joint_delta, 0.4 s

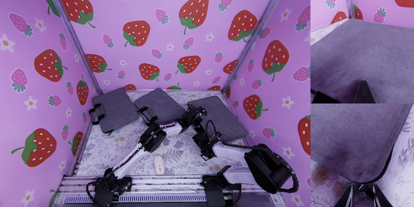R joints 31 76 22 -24 39 72, 214 -300 18, 44 -46 -77, -71 -70 1, 33. L joints -54 157 122 13 0 0, 430 -274 50, 55 -75 -38, -81 -59 0, 0. Camera -123 63 879, 64 0 -77, -1 -100 -1

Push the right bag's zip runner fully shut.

R497495500498500495483 L500508504488500499500
